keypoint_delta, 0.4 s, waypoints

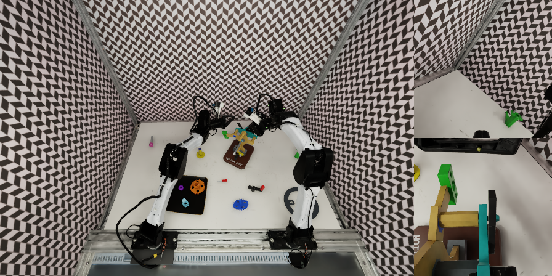R 216 691 618, -60 71 38, 52 -1 85, 8. L 133 673 688, 93 -3 37, 29 -58 -76, 0. Camera 881, -1 78 63, 100 2 0

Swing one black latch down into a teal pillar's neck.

R500500500504500507496500493 L537462450481570534470561533
